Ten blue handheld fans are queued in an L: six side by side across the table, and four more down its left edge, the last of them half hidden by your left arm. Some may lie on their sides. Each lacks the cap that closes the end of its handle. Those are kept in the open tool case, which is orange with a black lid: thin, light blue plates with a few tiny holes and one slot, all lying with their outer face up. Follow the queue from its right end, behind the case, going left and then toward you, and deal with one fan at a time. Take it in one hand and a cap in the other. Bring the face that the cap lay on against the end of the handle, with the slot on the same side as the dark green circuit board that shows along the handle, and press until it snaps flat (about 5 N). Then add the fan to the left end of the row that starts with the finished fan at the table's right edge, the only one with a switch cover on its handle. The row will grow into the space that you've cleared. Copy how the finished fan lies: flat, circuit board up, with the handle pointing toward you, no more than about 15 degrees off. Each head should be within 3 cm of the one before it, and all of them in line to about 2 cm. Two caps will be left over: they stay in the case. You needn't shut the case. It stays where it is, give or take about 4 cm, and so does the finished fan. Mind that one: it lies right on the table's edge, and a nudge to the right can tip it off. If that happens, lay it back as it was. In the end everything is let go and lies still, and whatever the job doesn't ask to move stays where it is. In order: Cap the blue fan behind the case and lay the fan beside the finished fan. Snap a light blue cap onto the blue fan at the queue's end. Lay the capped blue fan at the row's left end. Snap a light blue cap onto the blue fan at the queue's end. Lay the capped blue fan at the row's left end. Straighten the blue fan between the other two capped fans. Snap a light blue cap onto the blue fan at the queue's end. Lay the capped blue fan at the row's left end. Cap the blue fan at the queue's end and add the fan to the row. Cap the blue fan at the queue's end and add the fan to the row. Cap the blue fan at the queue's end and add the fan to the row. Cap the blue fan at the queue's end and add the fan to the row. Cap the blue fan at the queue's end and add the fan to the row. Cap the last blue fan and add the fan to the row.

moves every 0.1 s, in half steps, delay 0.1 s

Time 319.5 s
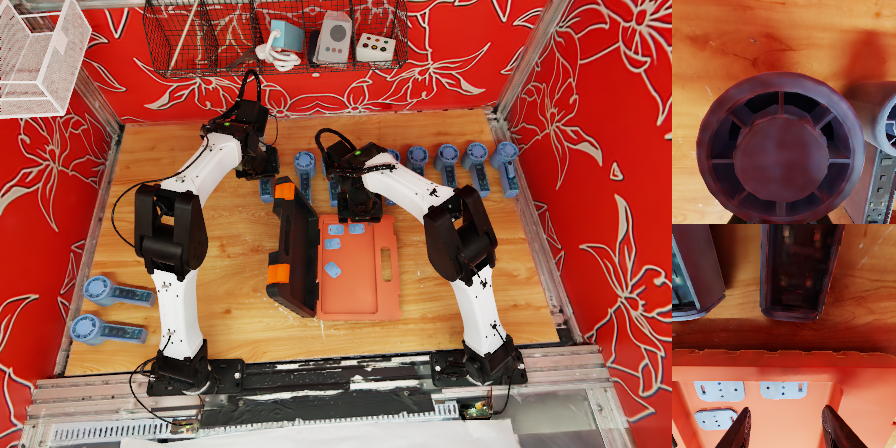C562 R511712365501600500600499503048 L452705397508595532599489507030

R498498502 L500494502
R498498502 L502494502
R498498502 L502494502
R498498502 L502494502
R498498502 L502494502
R498498502 L504494502
R498498504 L504494502
R498498504 L504494502
R500498504 L523502508503504510490
R498498504 L543510513504506524490
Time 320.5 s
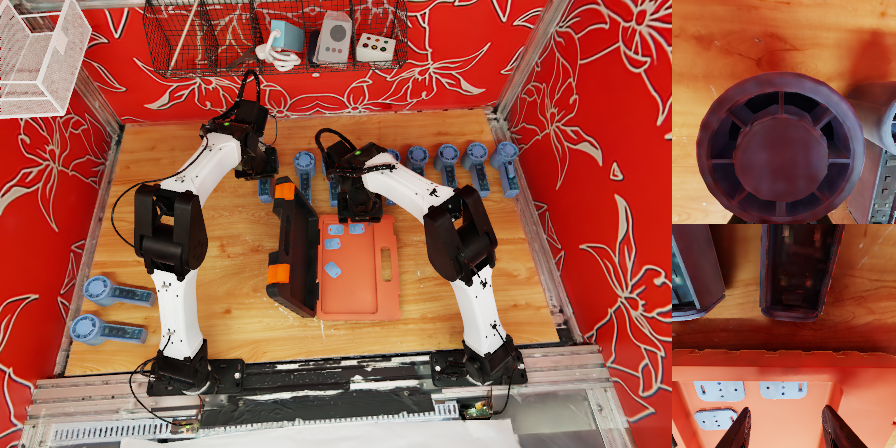C562 R511712365501600500600499503048 L451705397507595532599490507030

R498498504 L537530515504506522490
R498498502 L530556506501504516490
R500498504 L502566496495498510490
L486562501497494508490
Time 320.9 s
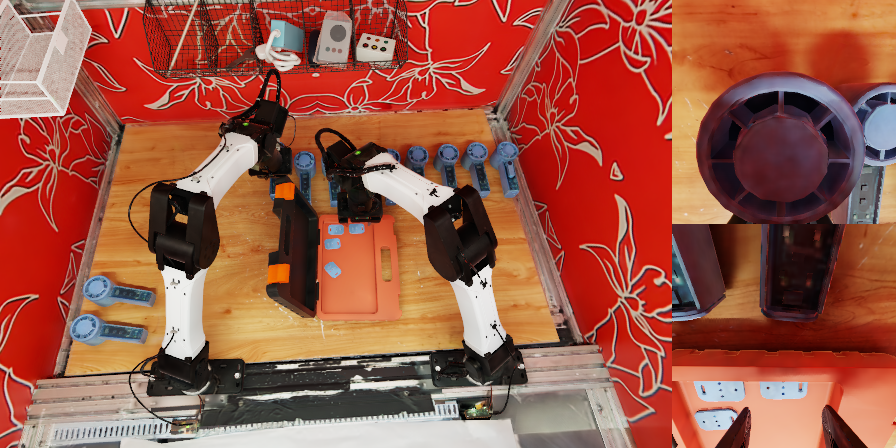C562 R511712365501600500600499503048 L458706399502594534600497502030

L488556501498496506490
L490552499500496506490
L492546499
L492540499
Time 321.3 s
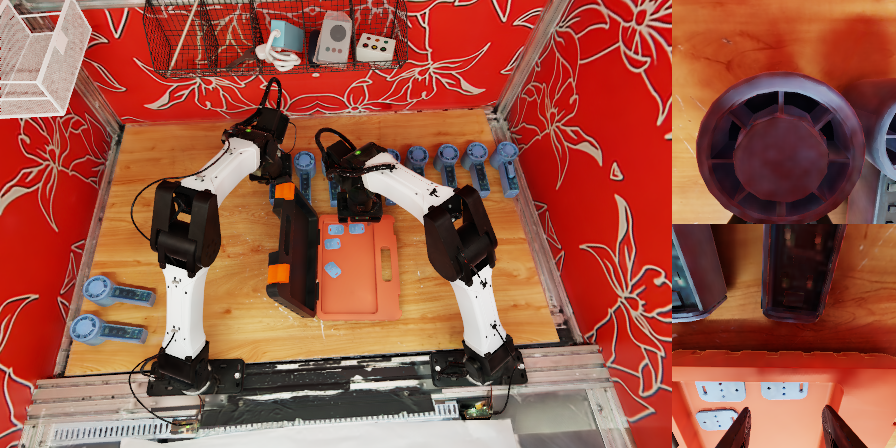C562 R511712365500600500600500503048 L457712398501594533600499502030

L494532500
L494528500
L494528498498496504518
L494526498496496504518
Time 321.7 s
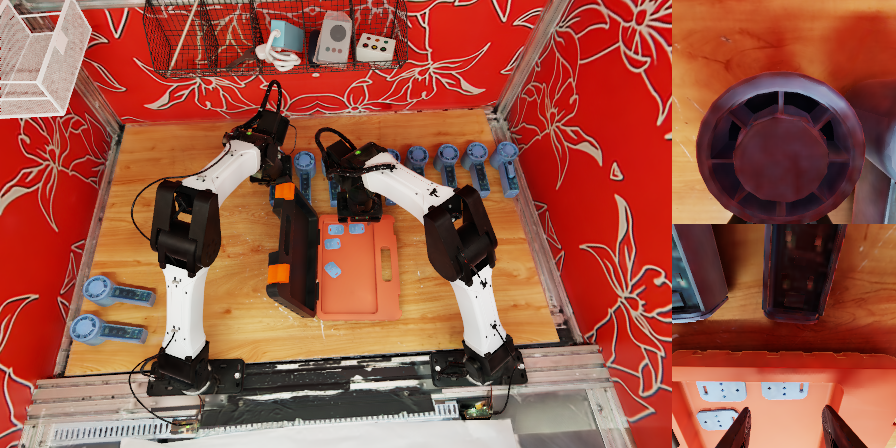C562 R511712365500600500600500503048 L457713399500594534600499503030

L494526498496498504517
L494526496
L496518496
L498508496
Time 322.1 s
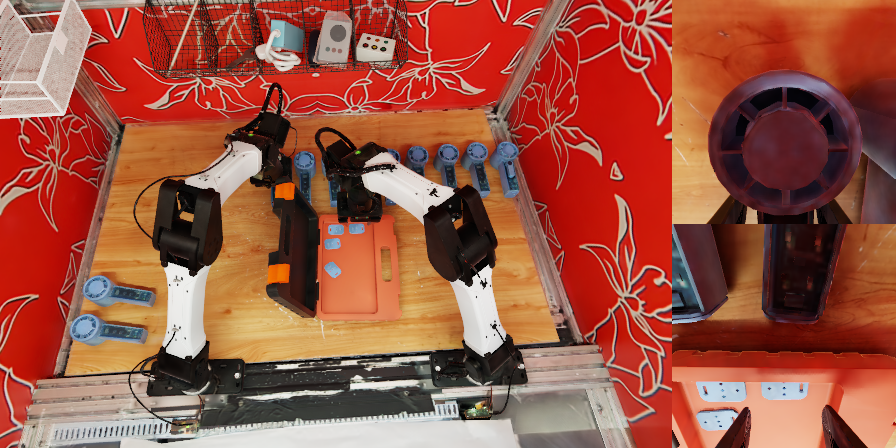C562 R511712365500600500600500503048 L457715398499594533600500503047

hold
L498468494498498500500
L497434488496498500500
L479408480492492499500
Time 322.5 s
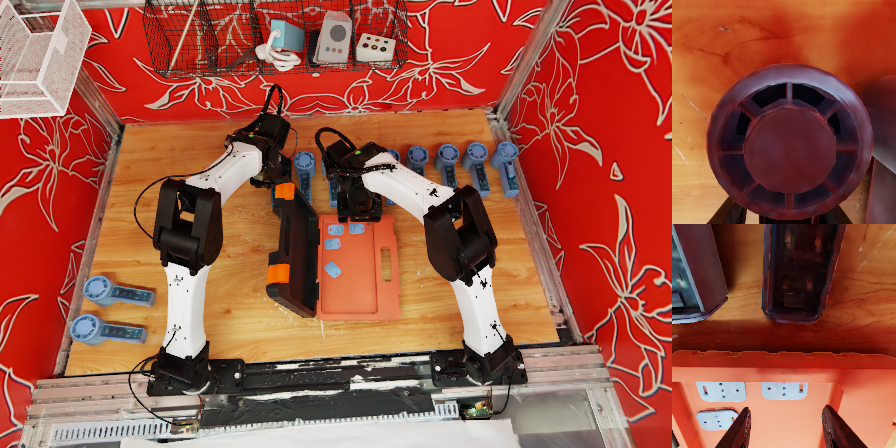C562 R511712365500600500600500503048 L456716398498595532600501503047

L462388479494486496500
L437402465490478495500
L422416452490474493500
L428428450490476493500
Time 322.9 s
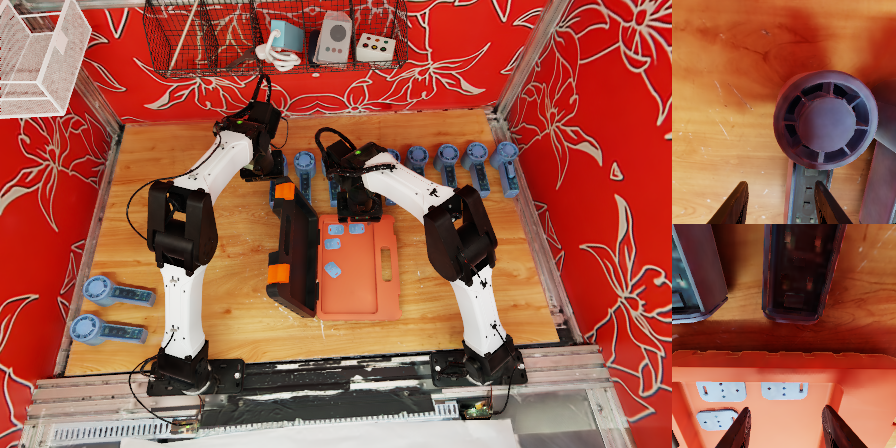C562 R511712365500600500600500503048 L450707396495596527599502511047

L436438445493476491500
L441448437491476491500
L445456433491476491500
L443454433493474491500
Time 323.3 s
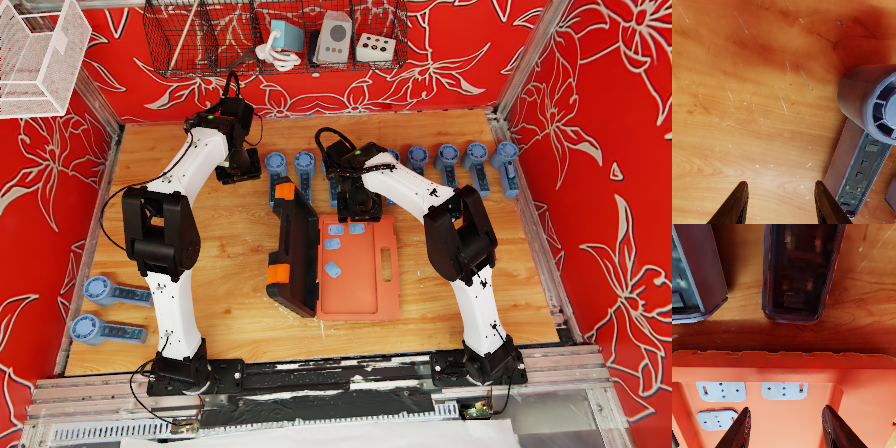C562 R511712365500600500600500503048 L437702390493597521597502525047

L443454431493474491500
L447454434495474492500
L449456432495474492500
L449460428497472492500
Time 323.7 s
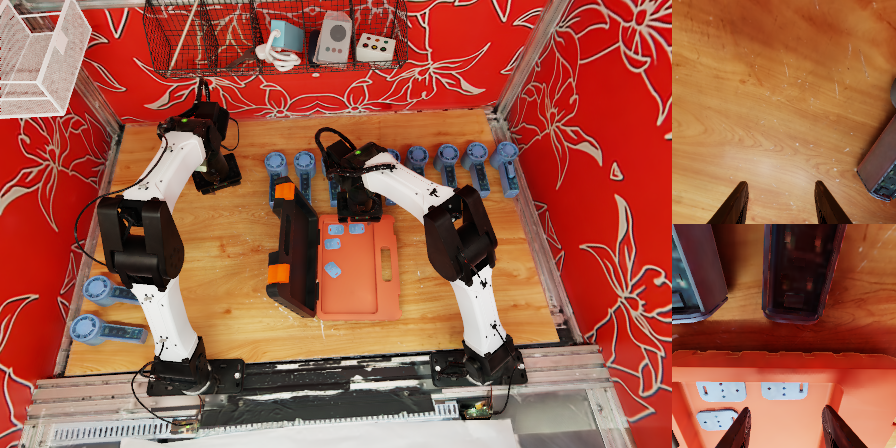C562 R511712365500600500600500503048 L426699381491598516592502539047

L453462428497472492500
L454462424496472494500
L454462424498470494500
L456466424498472496500
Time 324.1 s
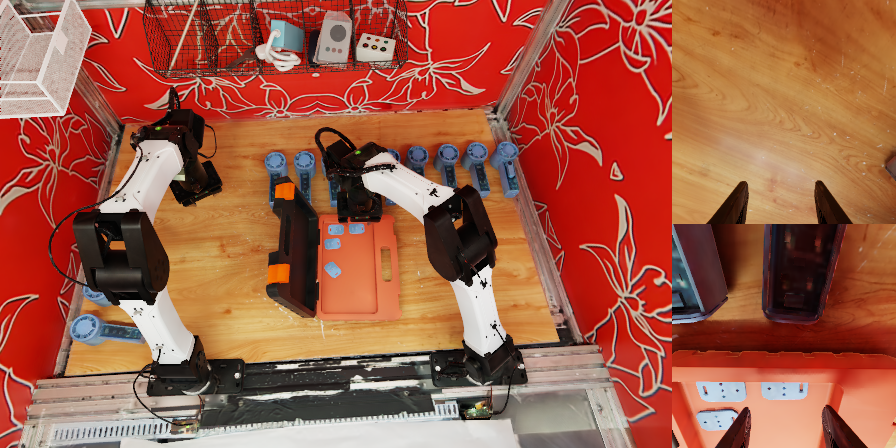C562 R511712365500600500600500503048 L416697372490599512585502553047

L456466422500470496500
L454468422500470498500
L456470422500470498500
L454472420502468500500
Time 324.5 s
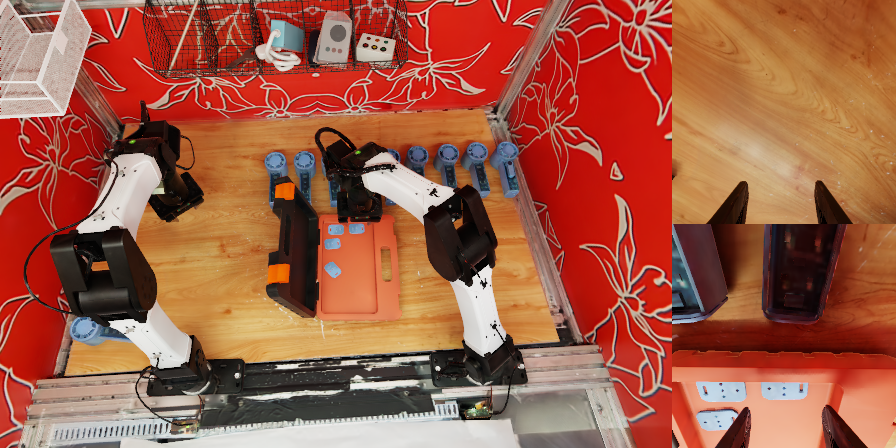C562 R511712365500600500600500503048 L408695361489599509575502566047

L454474418504468502500
L456476420504468504500
L454476424506468506500
L452478426505466508500
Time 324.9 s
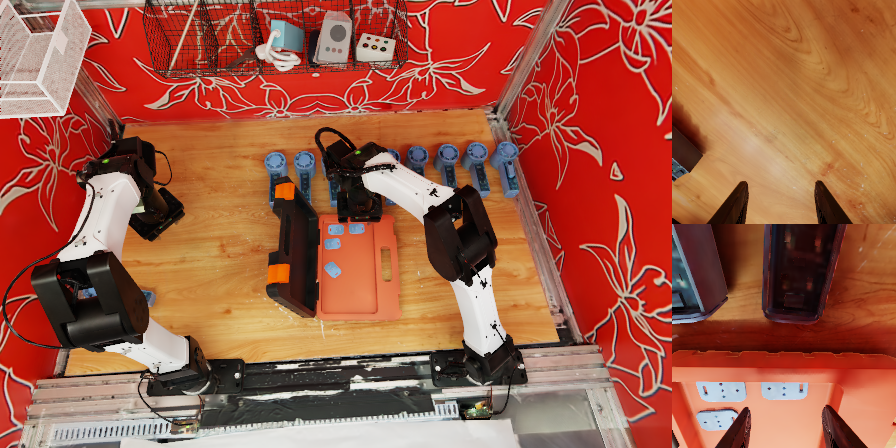C562 R511712365500600500600500503048 L400694349487599508563503578047

L454480426505466508500
L453482428507466509500
L453484428509464511500
L454486426509464513500
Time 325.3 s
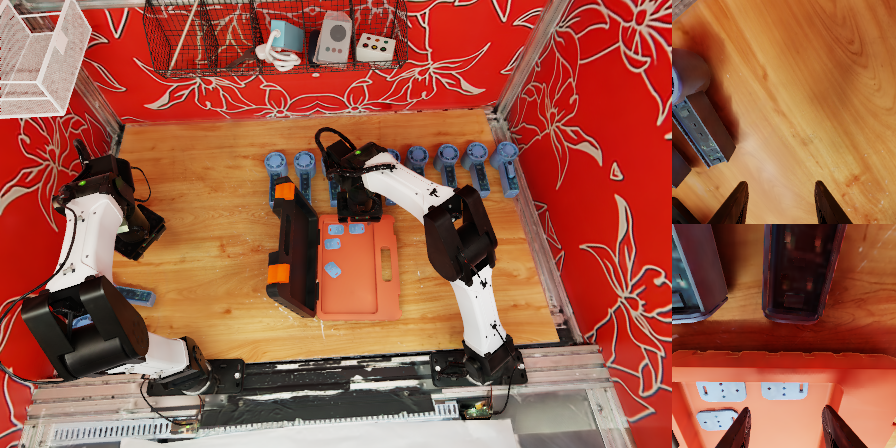C562 R511712365500600500600500503048 L392693338482598506547503588047

L451486428511462513500
L453488436511464515500
L456492444511468513500
L465492457511474513500
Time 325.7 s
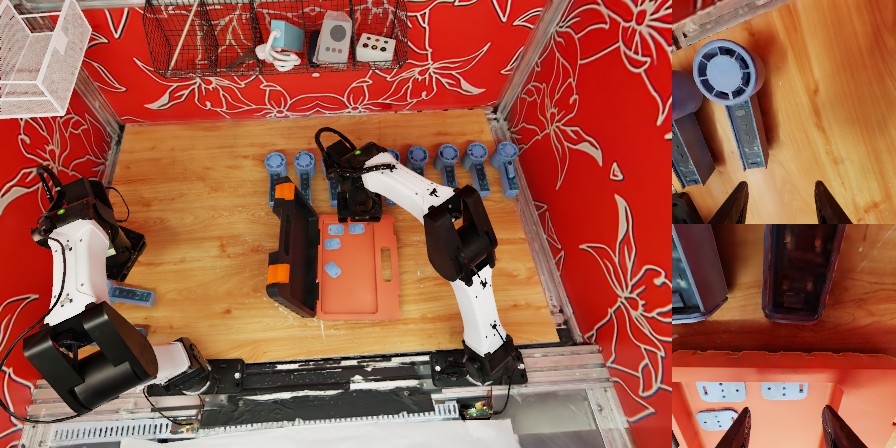C562 R511712365500600500600500503048 L384693327476597505528502596047

L472498468509482511500
L480500476507486509500
L483502481506490506500
L487500485506492506500
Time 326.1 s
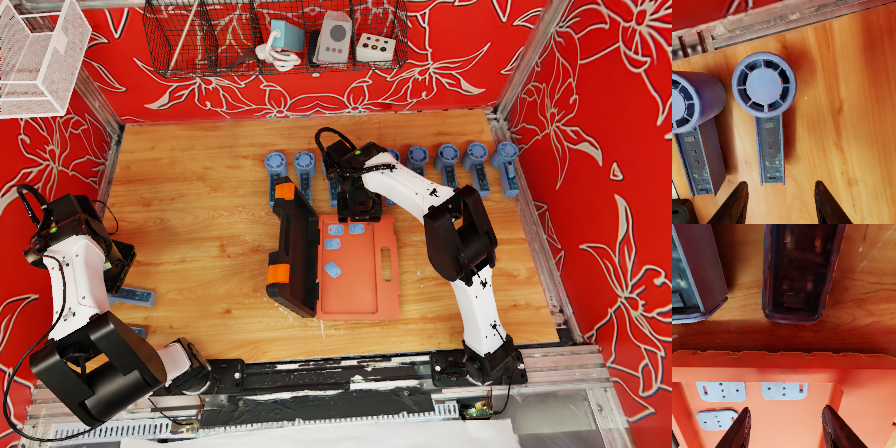C562 R511712365500600500600500503048 L379695321472596504518501598047

L489498487506494506500
L495498488504496504500
L499500488
L503502488500500502500
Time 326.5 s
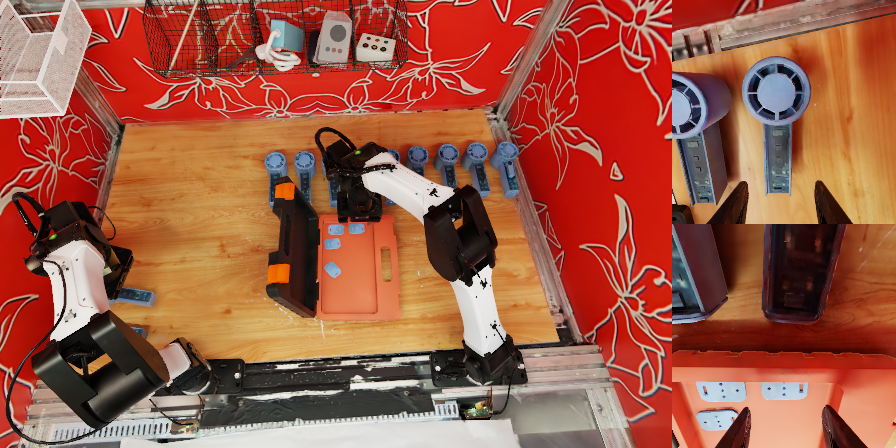C562 R511712365500600500600500503048 L378697319471596504514500599047

L503498492
L502492494
L500490496
L500490494
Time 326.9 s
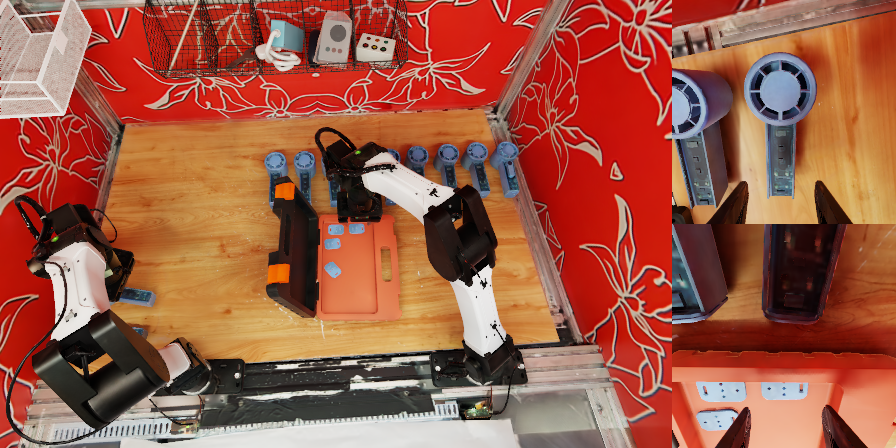C562 R511712365500600500600500503048 L378699319472596503514501599047

L502490494
L502490494
L502492494
L502494496
L502498496
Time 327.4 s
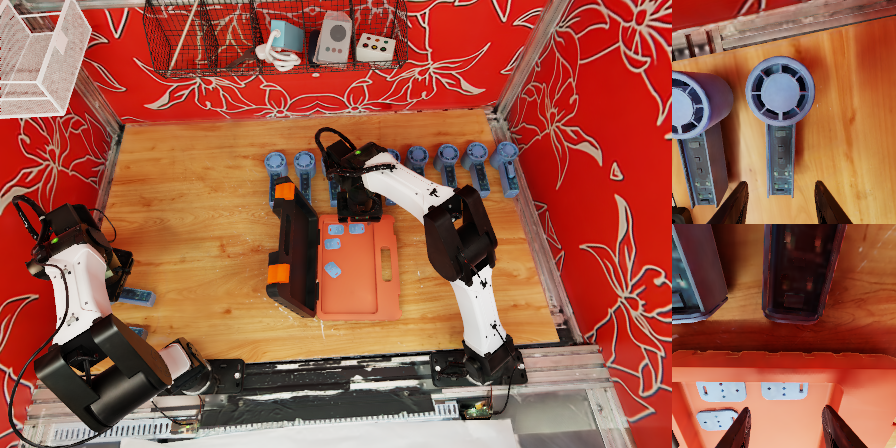C562 R511712365500600500600500503048 L378698319470595505514500599047

L502500496
L502500496
hold
hold
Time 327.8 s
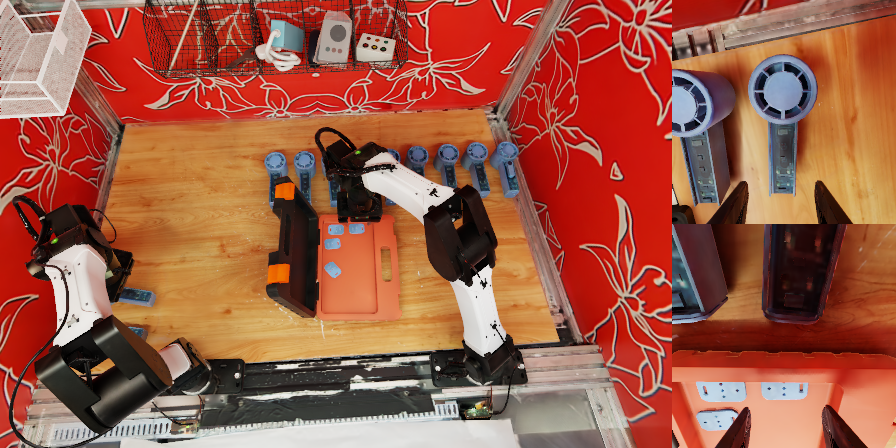C562 R511712365500600500600500503048 L378698318470595504514500599047

hold
hold
R498512500500504502500 L491510509504502502500
R498524500502506502500 L485524515506502504500
R498528500 L483548515506502502500
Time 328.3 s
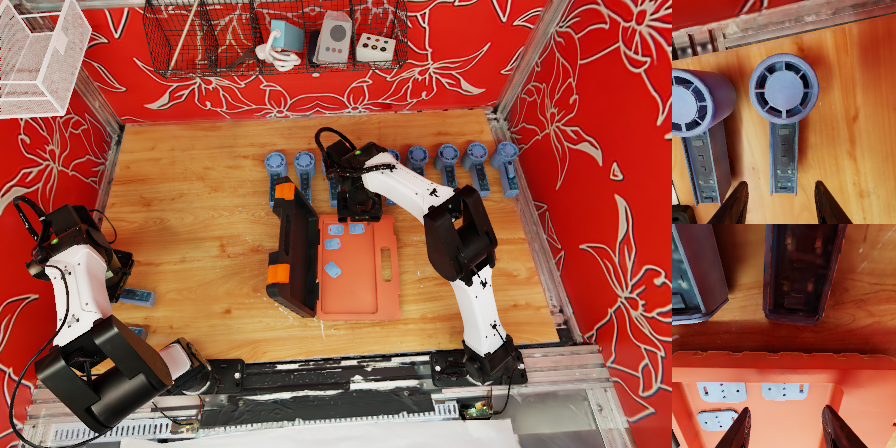C562 R511712365500600501600500503048 L378698318470595504514500599047

R500530494 L483560515506502502500
R500522496 L485552517
R502522496 L486544519506502500500
R504524494 L484536521506502502500
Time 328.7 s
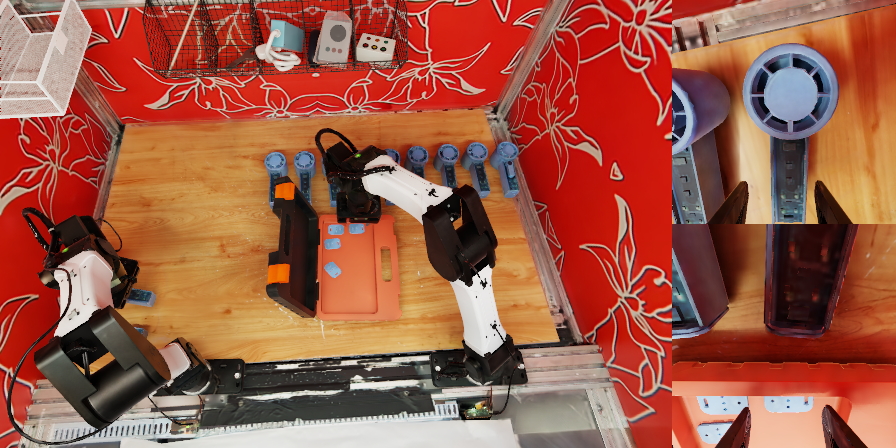C562 R510714366499600503600501501048 L377706317470595503515501599047

R507526490 L487536517
R507524490494502498500 L491536513
R507522490494502498500 L491530513
R505520490 L491522513
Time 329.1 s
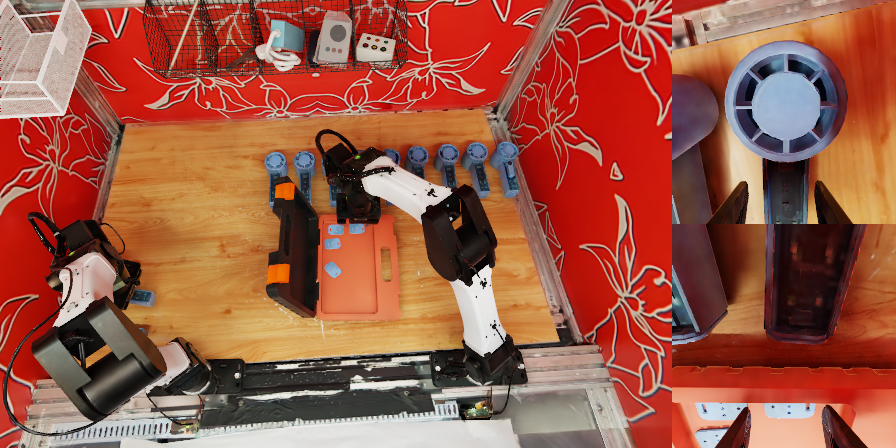C562 R510715366499600503600501501048 L376711318470595504515501599047

R505518490 L493520511
R505518490 L495520508502500498500
R505520488 L498524504
R507522489 L498524504500498496500
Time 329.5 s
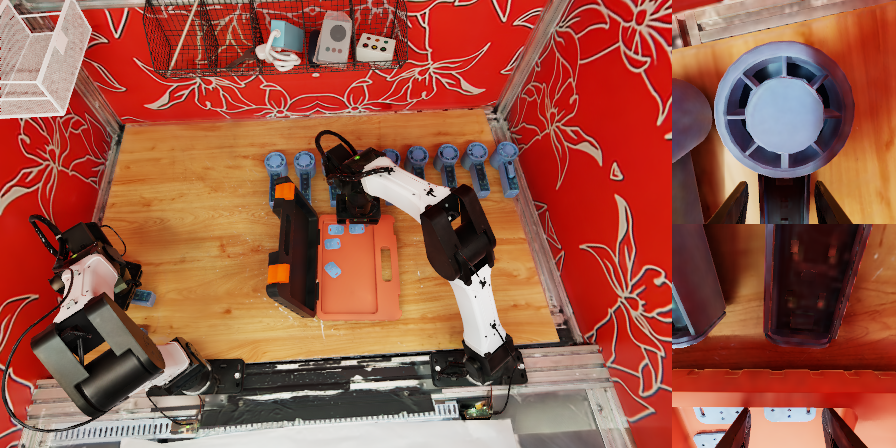C562 R510716366499600503600501501048 L375713318469595504515500599047

R507520487494500498500 L500520506
R505518488 L499514508
R505516488 L499510508
R505516490 L500508506
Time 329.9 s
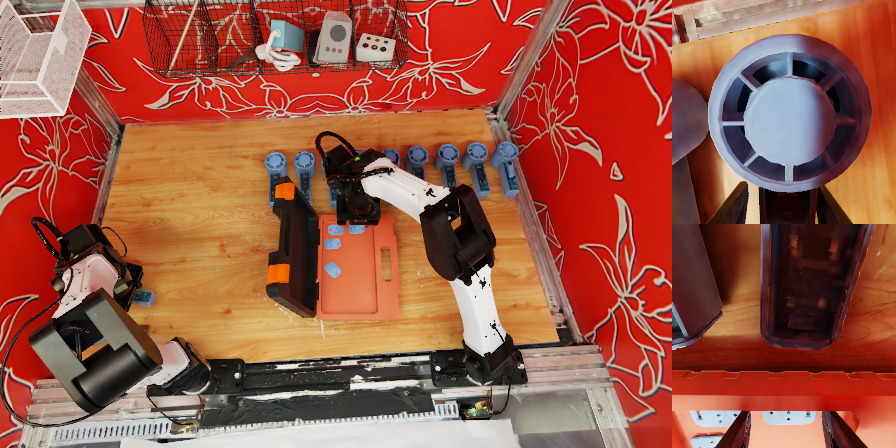C562 R510717366499600502600501501048 L375715318469595504515501599047

R505516490 L500510506
R505514490 L502508506
R503510492 L502506504
R500504496 L502502504
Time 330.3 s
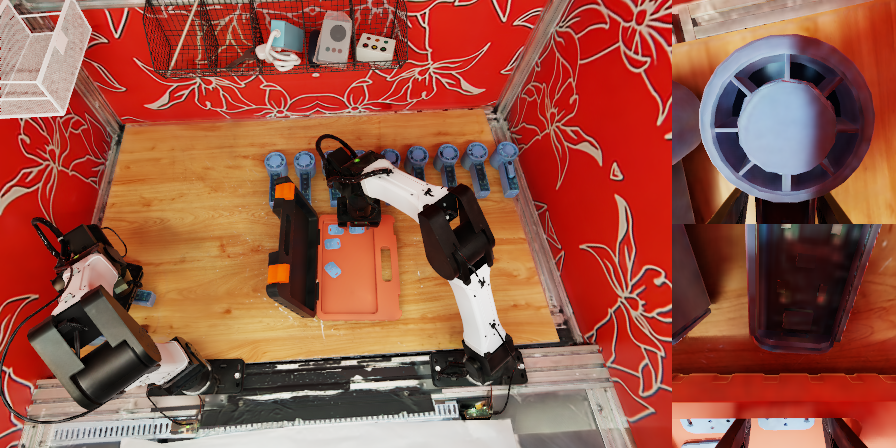C562 R511718365500600501600500501048 L375716318470595504514501599047

hold
hold
hold
hold
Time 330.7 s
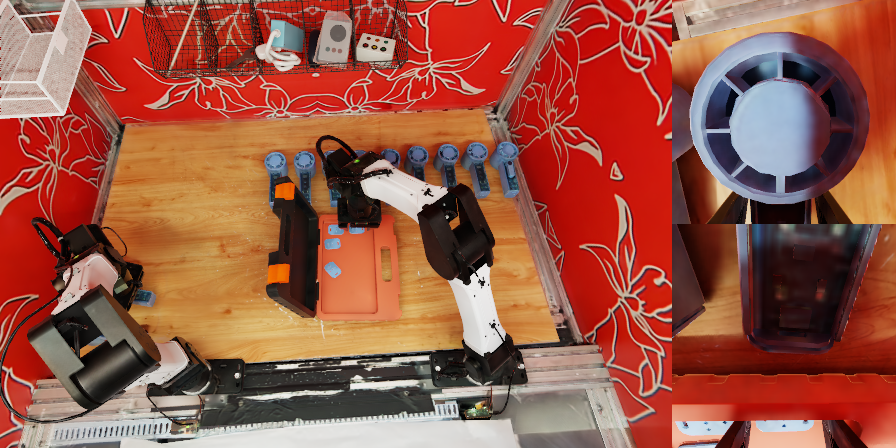C562 R511719365500600500600500501048 L375716319470595505515500599047

R500500500500502500484 L500500500500500500460
R500500500500502500484 L500500500500500500460
R500500500500502500490 L500500498500500500472
R502500500500500500494 L500500498500500500471
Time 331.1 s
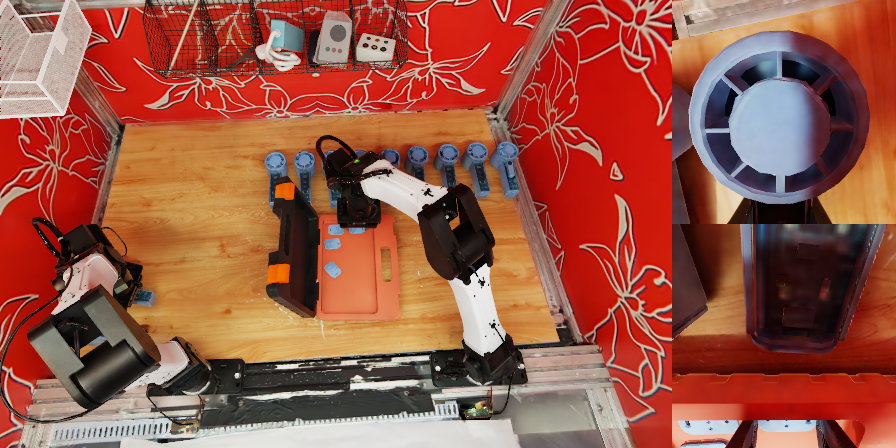C562 R511719365500600500600500501039 L375716319470595505515500599029

R502500500500500500494 L500500498500500500471
R502500500500500500494
R504470496500498498504 L510464495498500500490
R506438494500496496500 L519426491496500498490
R511424489505488490500 L523402492
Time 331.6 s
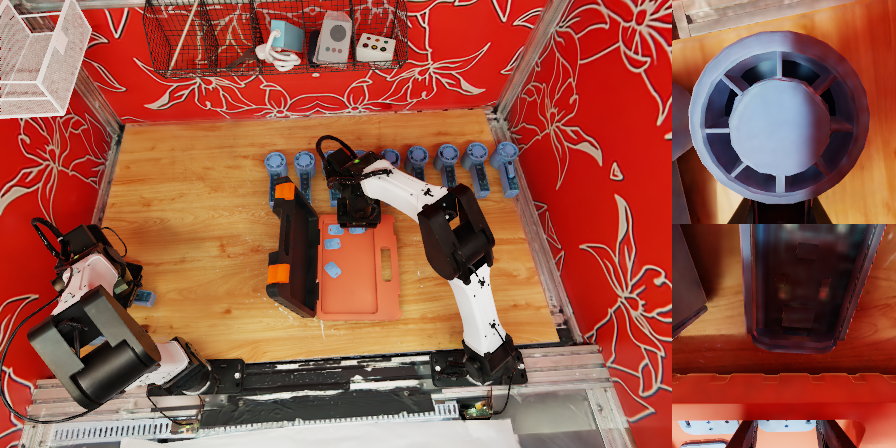C562 R511718364500600499600500501039 L376715318471596503514501599029

R511414489513480489500 L518392495498500500490
R515422485517474487500 L524416498498504498490
R511428485517474489500 L528442496496506496490
R511442487515476491500 L526458502498508498490
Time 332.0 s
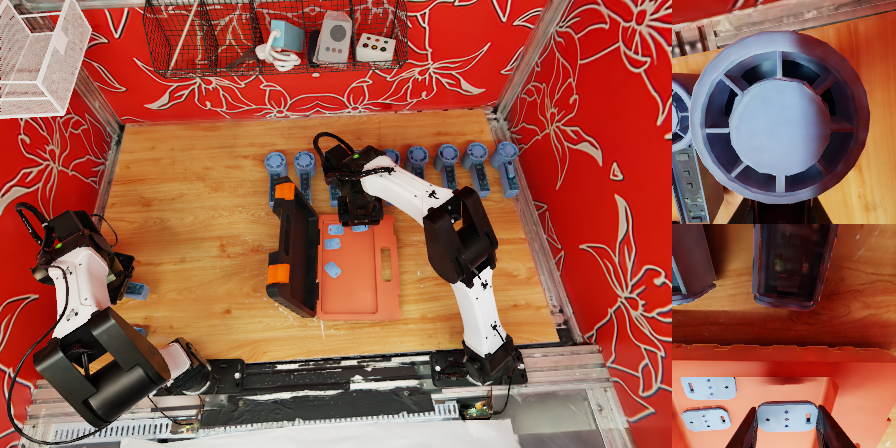C562 R512712363505600502600495507039 L378702318472596504515500599029

R513456489511480491500 L521460508502508500490
R513464491511484491500 L515460513506506502490
R509462493511486493500 L511460515506506502490
R507458492510486495500 L509460515508506503490
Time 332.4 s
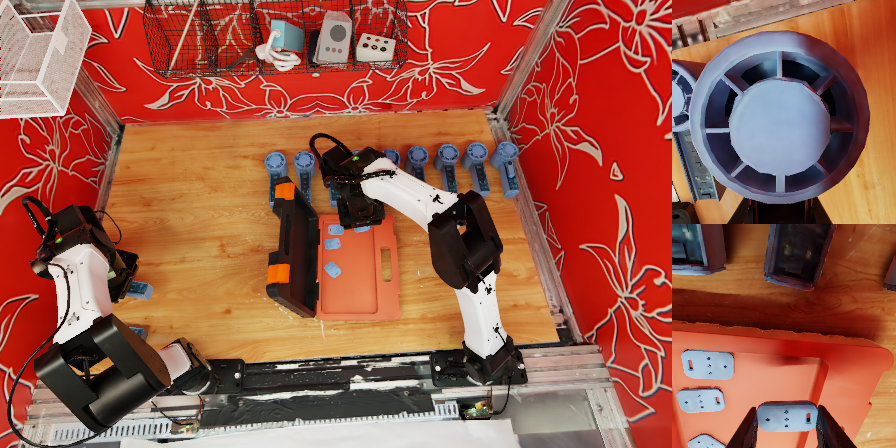C562 R513709361508600505599491514039 L381699318474596504519502598029

R504456494512486497500 L507462515508506503490
R507456492510486497500 L507462515508506505490
R506460494510488497500 L507466515506504504490
R504464498510492499500 L503470512506504504490
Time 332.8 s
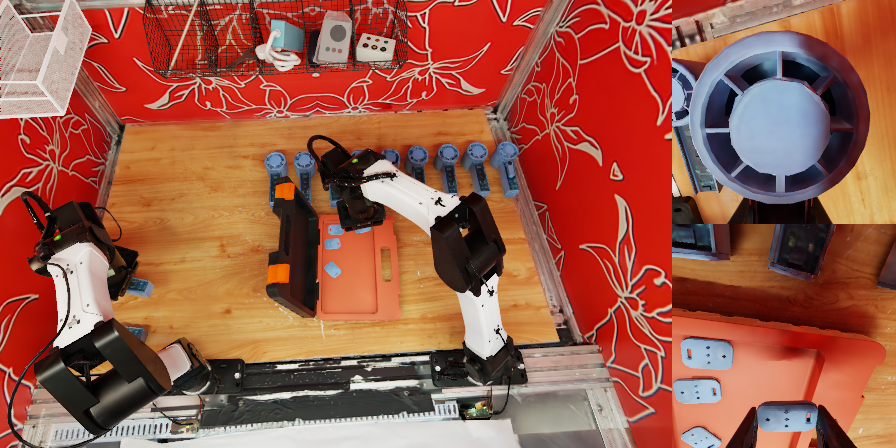C562 R513708360510599507598489518039 L382697319474596505521500598029

R504468498508494499500 L501474510506502504490
R502468500508494499500 L499476508506500504490
R502468500508494501500 L499476508506500504490
R500468500508494501500 L497476508506502504490
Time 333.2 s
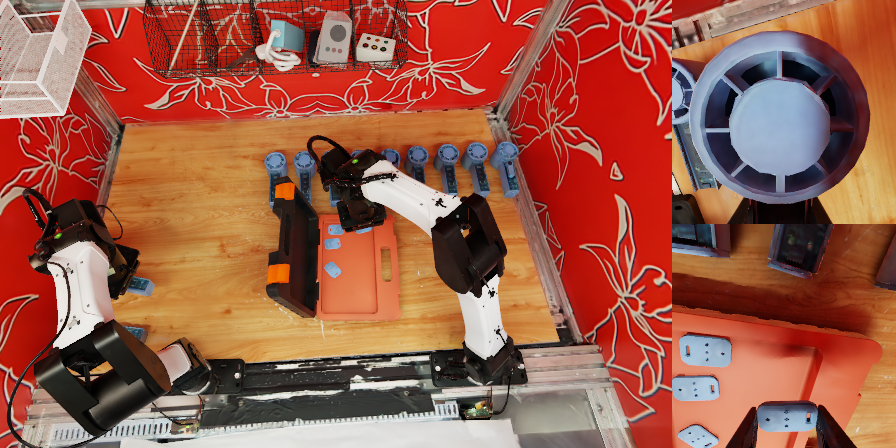C562 R514707360511599507597488519039 L383696320474596505521500598029

R500470500508496501500 L497478508506502504490
R502480500 L498486504
R502492500 L500496502
hold
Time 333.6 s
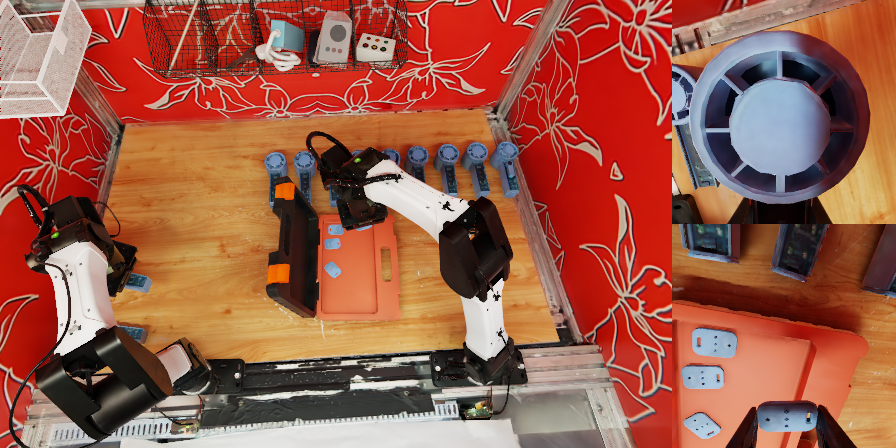C562 R514703360510599511597488521039 L382693321472596508522498598029

hold
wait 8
R501492492502490496500 L517486517504510500490
R503482482507480492500 L535472537508522501490
R506474474511472487500 L552460550514530499490
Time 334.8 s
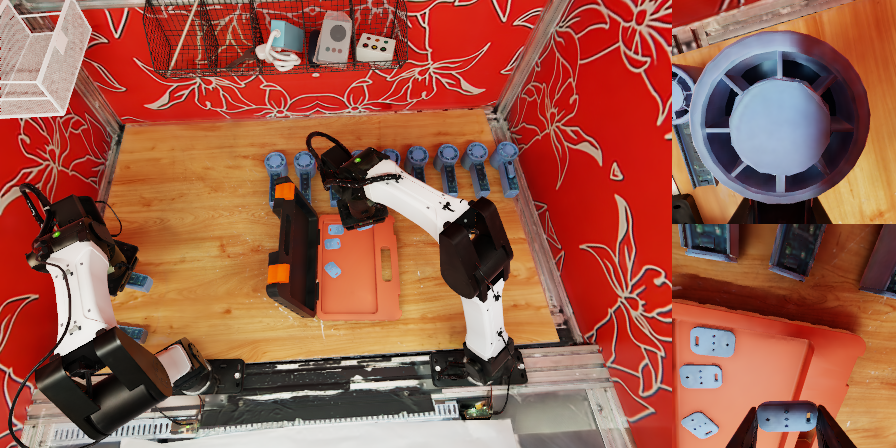C562 R514703360511599512596487523039 L384692322473596509525498597029

R508466469513468485500 L558454553518532497490
R508462473515466485500 L563454547518532495490
R512466475515466485500 L567454545516532495490
R516470477515466483500 L569456546516534495490
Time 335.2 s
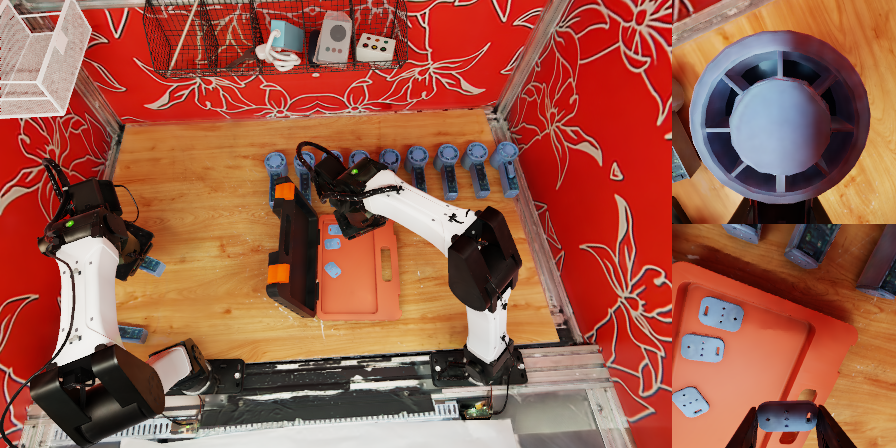C562 R514699354514597519591479537039 L392686331475594522541490591029

R514472477515466483500 L571456544517532493490
R512470481517464485500 L571456540519532493490
R510470481517464485500 L573456540519532491490
R509472483517466485500 L573454538519530491490
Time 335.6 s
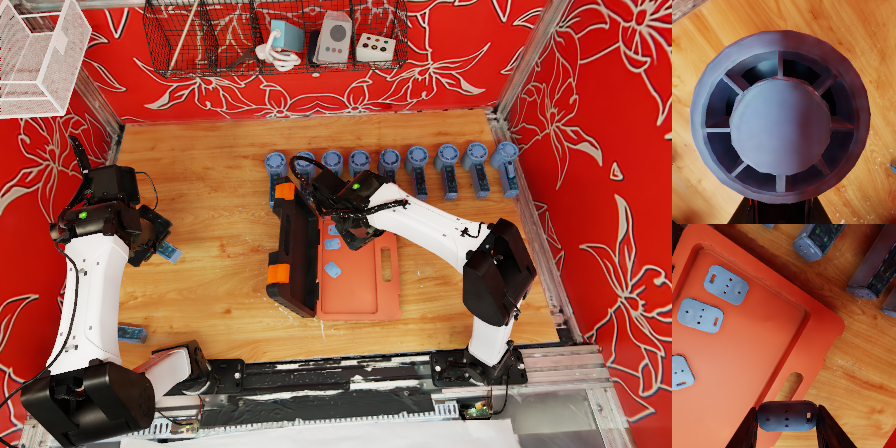C562 R516695349518594528581470550039 L403680338481592533557483581029

R507472485517466485500 L575454536519530489490
R507474485517466483500 L578454534519530489490
R507474485517466483500 L578454532519530489490
R505474484519466485500 L580452530519528487490
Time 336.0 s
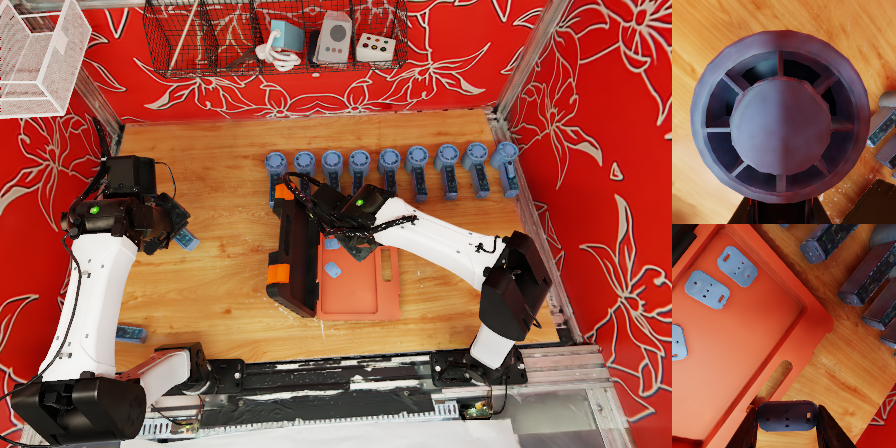C562 R517691345519591537568461562039 L415674343490590543569475568029

R505476484519466485500 L580450530521528486490
R505476486519466485500 L582450529519526485490
R505476486519466485500 L582452529519526483490
R505476488519468483500 L586450527519526483490
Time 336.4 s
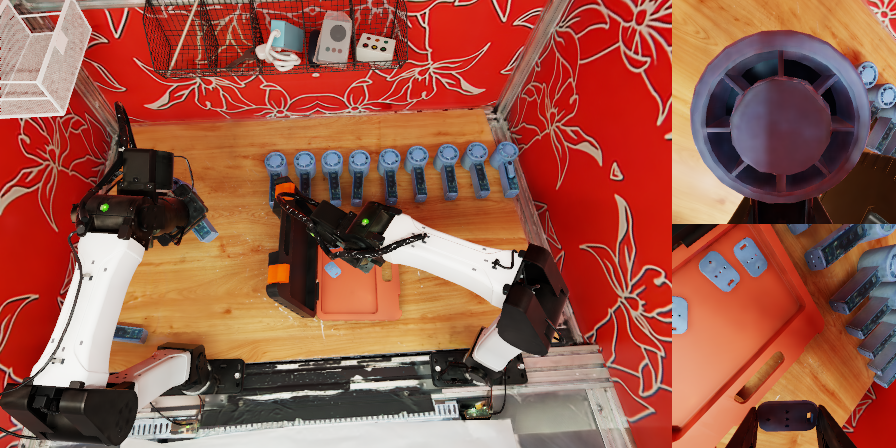C562 R517688341518587547553451569039 L427667346501587550578468554029

R505476486519468483500 L586452527518524481490
R503478488519468483500 L588454525516524481490
R503478488519468483500 L588454525516524479490
R503480488519468483500 L590456523516524479490
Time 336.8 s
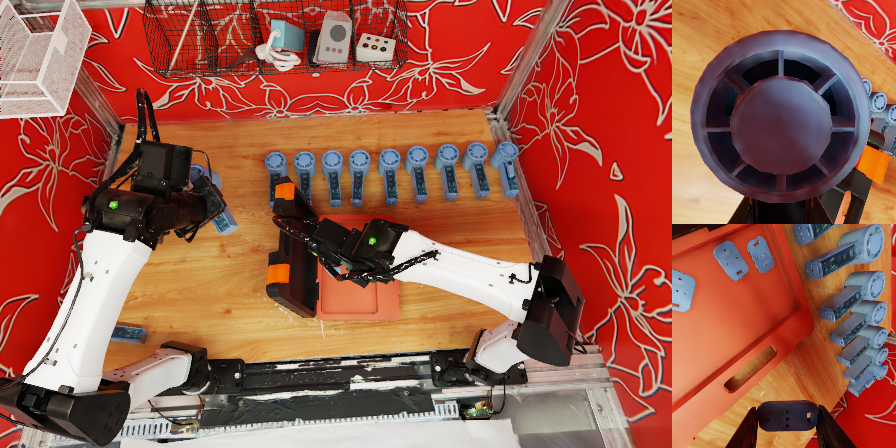C562 R518685338516581556536443573039 L439661348514583554582460541029

R503478488519468485500 L593456521514524477490
R503480488521468486500 L595456517514524477490
R501478488521468486500 L595456517512524477490
R499480490521470484500 L597458514510522477490
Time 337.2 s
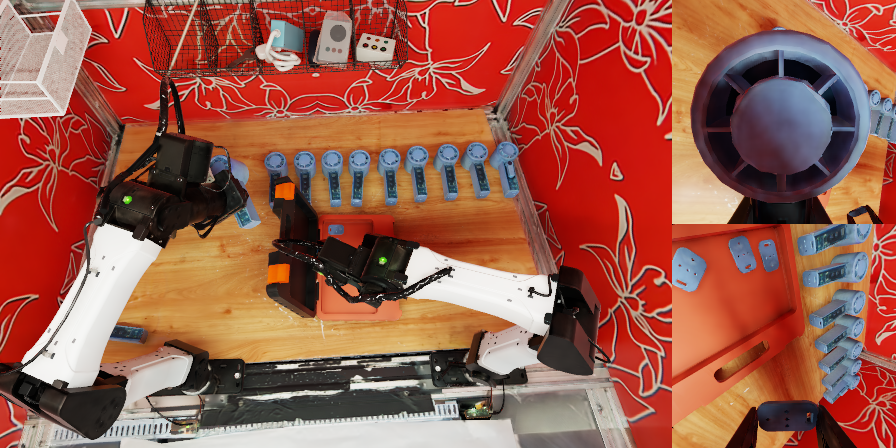C562 R519683334512576564519435574039 L453656349527579555583452528029

R499480490521470484500 L597460512508522475490
R499482490521470484500 L600464510506522474490
R501482488523470484500 L600466508504520474490
R499482490523470484500 L602470506502520474490
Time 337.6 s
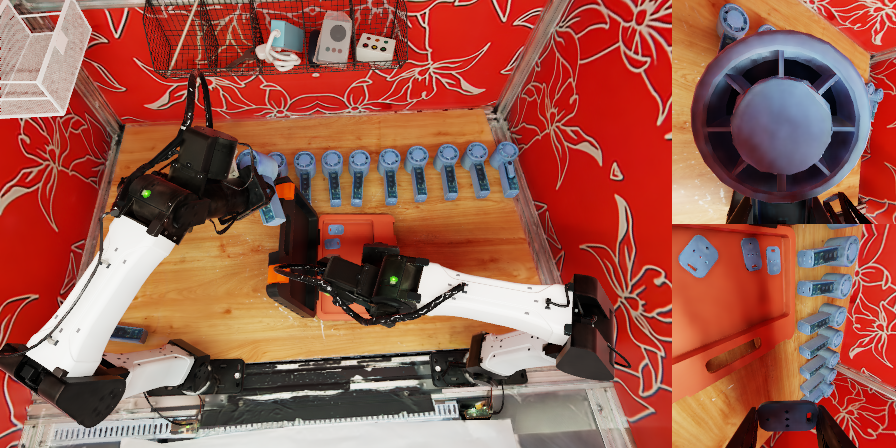C562 R519681331507570572501428570039 L466653349539576552582446518029

R499482490523472484500 L604474504500520474490
R497484490523472484500 L602484504496518474490
R497484490525472486500 L602490504494518475490
R497484490525472486500 L602500504490516477490
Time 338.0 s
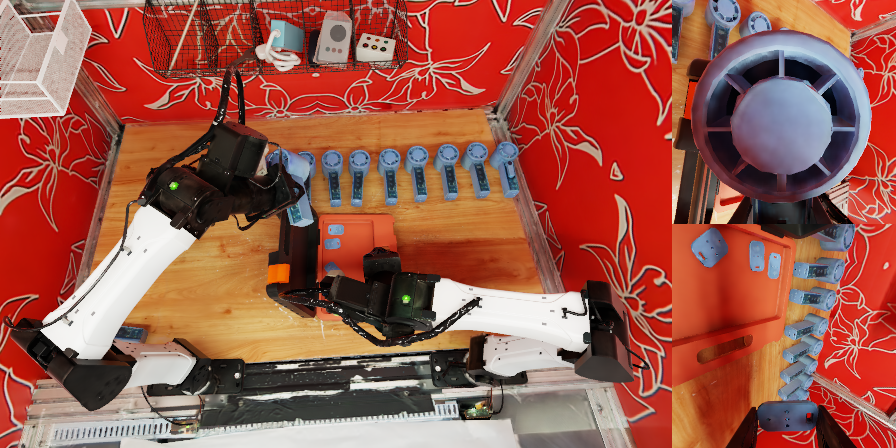C562 R519679328500563578483423562039 L480652348550574545579440511029

R497484492525472486500 L600506502488514477490
R495484492525474484500 L596514502484510479490
R495486492527474484500 L592522503481508480490
R493486489527474484500 L586532505481506484490
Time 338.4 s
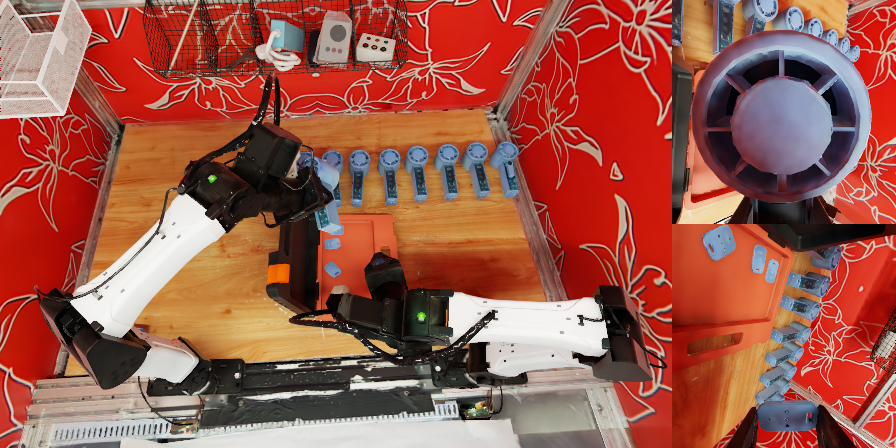C562 R519678325492555583468420550039 L494657347556575535577437512029

R495488492527476484500 L580540504479506486490
R493486491527476484500 L572548504477502488490
R490488493529476484500 L566552505477500490490
R486492495529476486500 L560560505475498492490
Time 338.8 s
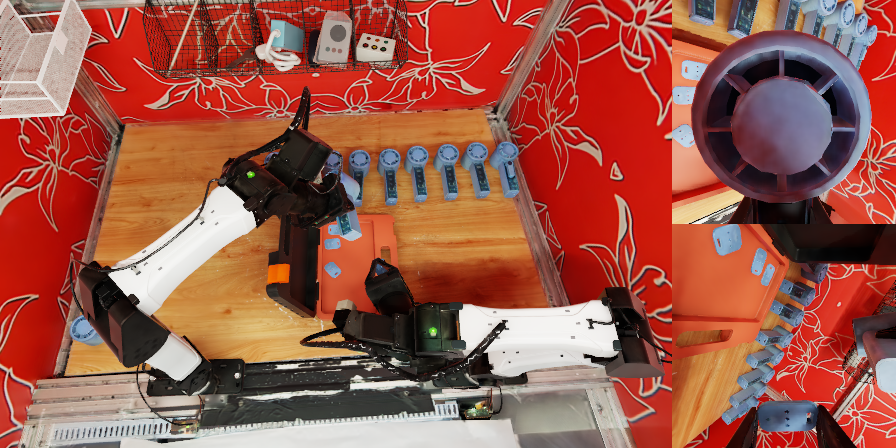C562 R519678322485547587453419535039 L503667347557579524577439519029

R482494499527476488500 L554564504475498492490
R478492500525478490500 L548564504474496494490
R478488500520484496500 L536540503483498493490
R483492509514492499500 L528538500484498495490
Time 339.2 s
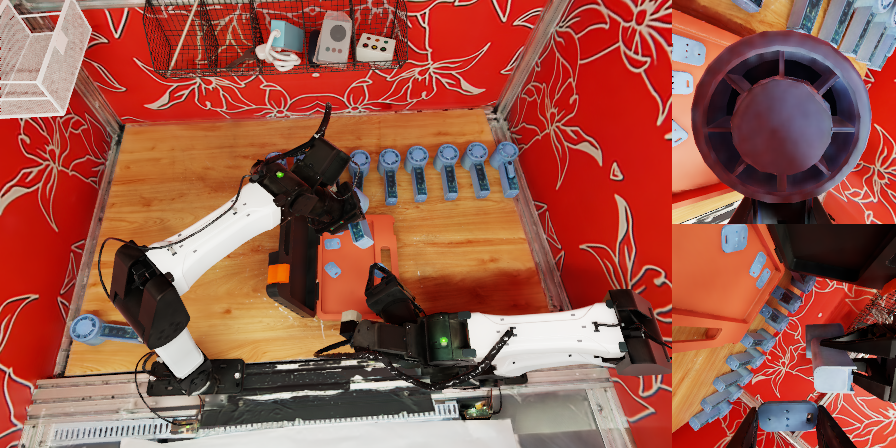C562 R518679321477539589442421520039 L509678347555582515577443528029

R491498517510498501500 L524534500486498495490
R498504522506502502500 L522538500486498497490
R500506522 L520542500486498497490
R497504518504502504500 L518538497486500497490
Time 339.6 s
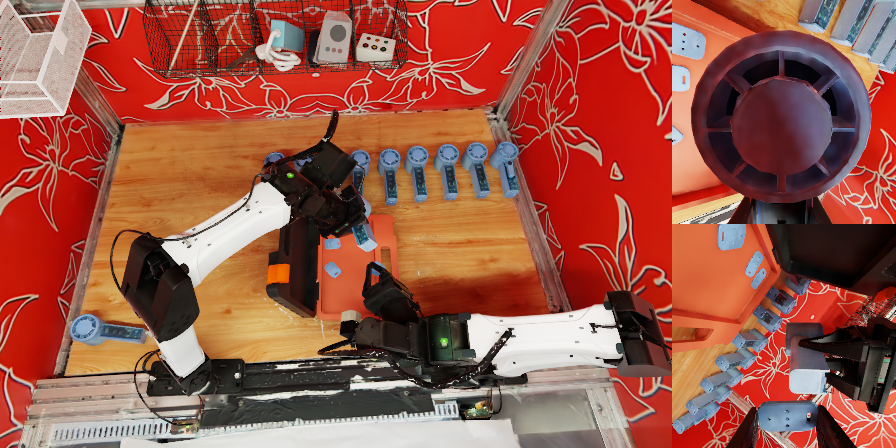C562 R517680323476536590439422515039 L511683347554583512577446533029

R495504514 L516530497488500497490
R493504510 L514524495490500497490
R495504510 L512524497490500497490
R495504510 L512524497490500497490
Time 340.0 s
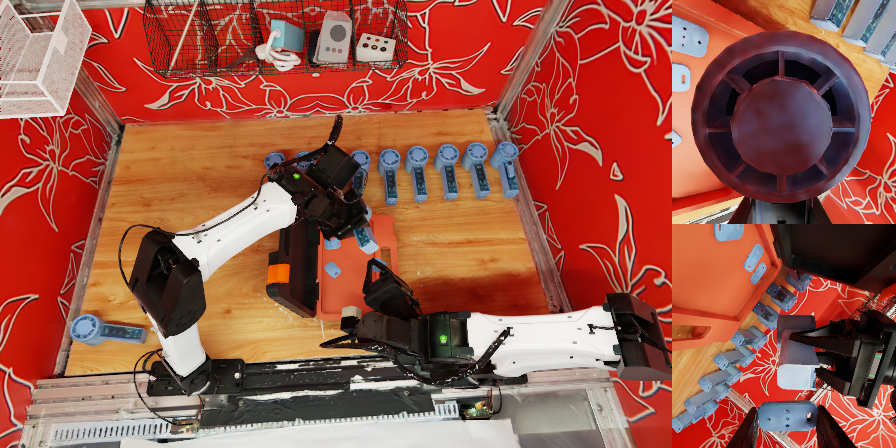C562 R518680325477534591439422514039 L511687348553584509577448535029

R497504510498500504500 L512528497490500497490
R497504508 L510528497490500497490
R496502506 L510522497492500495490
R494502504500500506500 L508516495492502495490
